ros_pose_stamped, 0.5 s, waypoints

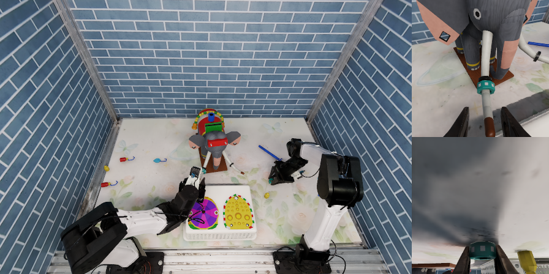R 332 -268 17, -6 42 -91, -99 -15 0, 26. L 287 79 115, 88 -31 -35, -34 -94 -2, 38. Camera -123 63 882, 64 -2 -77, -1 -100 1
right_pose: {position: {x: 0.3324, y: -0.2677, z: 0.0166}, orientation: {x: -0.739, y: 0.637, z: 0.164, w: 0.142}}
right_gripper: {position: 0.0263}
left_pose: {position: {x: 0.2873, y: 0.0789, z: 0.1149}, orientation: {x: 0.808, y: -0.146, z: 0.564, w: 0.089}}
left_gripper: {position: 0.0380}

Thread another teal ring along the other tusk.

right_pose: {position: {x: 0.3225, y: -0.2477, z: 0.0766}, orientation: {x: -0.878, y: 0.443, z: 0.056, w: 0.170}}
right_gripper: {position: 0.0209}
left_pose: {position: {x: 0.2576, y: 0.1191, z: 0.2249}, orientation: {x: 0.841, y: -0.313, z: 0.439, w: -0.035}}
left_gripper: {position: 0.0369}
